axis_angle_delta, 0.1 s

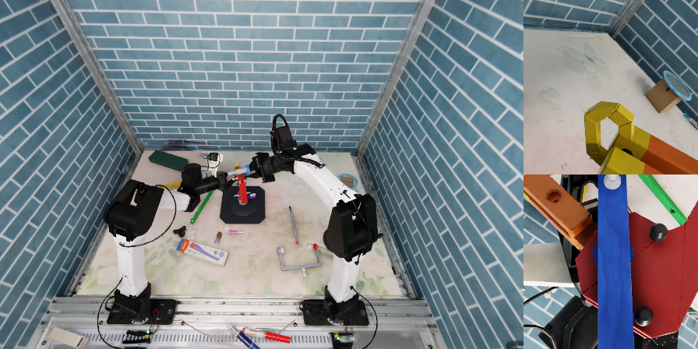R 384 -17 242, 17 78 -60, -80 -24 -54, 14. L 460 31 143, 48 -87 -12, -65 -45 61, 13. Camera -151 -63 861, 65 -1 -76, 0 -100 1

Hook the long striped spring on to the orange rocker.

right gripper: 0.0
left position: -0.7 -0.3 -0.6; rotation: 0.62 -0.79 -0.03 1.5; gripper: 0.0
